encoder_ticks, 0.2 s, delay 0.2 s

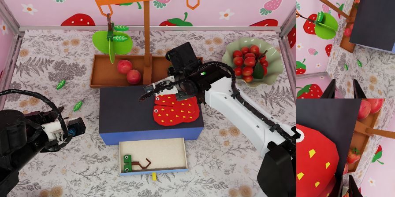R joints 31 105 87 -42 7 -79, 403 -88 156, 49 15 -86, 82 26 51, 12. L joints -17 43 51 -43 3 63, 243 225 262, 77 -28 -57, -64 -29 -71, 30. Camera 5 -6 867, 43 1 -90, 0 -100 -1
2399,3240,3032,1572,2127,1146,12,1859,2538,2630,1555,2077,2765,30

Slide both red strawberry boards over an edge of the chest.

2419,3189,2968,1560,2130,1162,12,1859,2538,2630,1555,2077,2765,30
